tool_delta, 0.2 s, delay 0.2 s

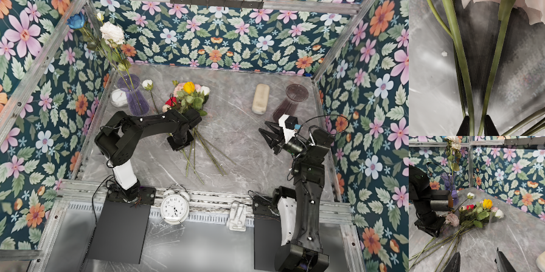R 225 668 384, -73 11 67, 68 0 74, 35. L -96 919 426, -3 100 5, 86 0 51, 15. Camera 946, 1 89 46, 100 -1 0

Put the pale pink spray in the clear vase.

R500500500500500500499 L502496409501514501485
